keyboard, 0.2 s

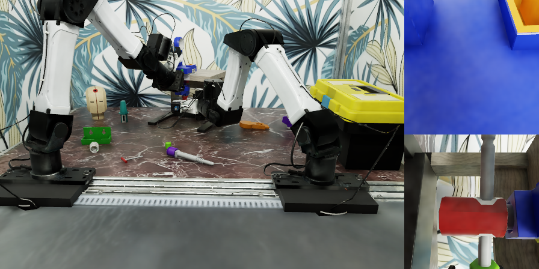R -16 265 1160, -29 1 96, -1 -100 1, 29. L -81 213 1121, 37 48 80, 91 1 -42, 26. Camera 354, 0 32 95, 100 0 0

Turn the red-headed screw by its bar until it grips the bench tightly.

R> x1 L> x26
